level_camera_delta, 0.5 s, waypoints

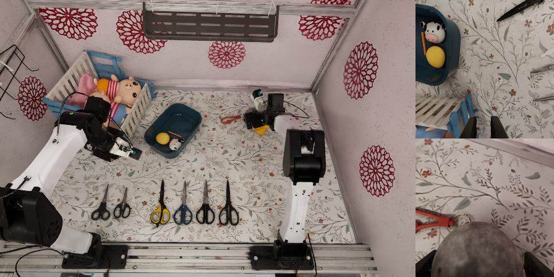R 228 877 672, -25 74 63, 93 1 37, 91. L -272 753 418, 23 95 19, -37 27 -89, 14. Camera 918, 2 85 53, 100 -2 0

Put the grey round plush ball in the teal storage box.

R500500500500500500501 L494498491501502500501
